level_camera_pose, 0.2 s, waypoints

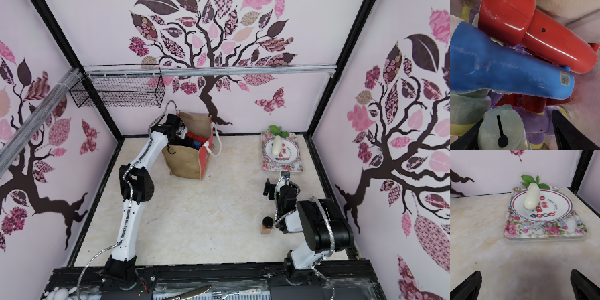R 236 824 493, 7 34 94, 100 3 -8, 93. L -198 806 677, 34 89 31, 94 -34 -6, 66. Camera 913, -1 77 64, 100 1 0
R559706373507534594600503492093 L451702419534589531594466494066

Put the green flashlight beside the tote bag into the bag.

L450694420533587537594467494066
